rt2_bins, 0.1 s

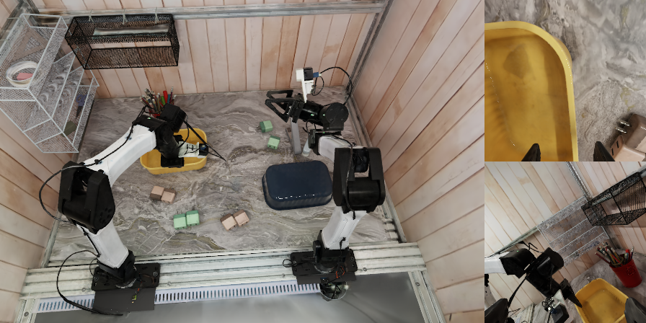R 399 -164 328, 31 93 20, 83 -17 -53, 92. L 348 141 111, 21 -7 -97, -98 2 -22, 42. Camera -188 -47 948, 52 -3 -85, -7 -100 -1

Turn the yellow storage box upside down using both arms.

0 129 128 128 128 131 130 0 129 130 127 130 129 131 141
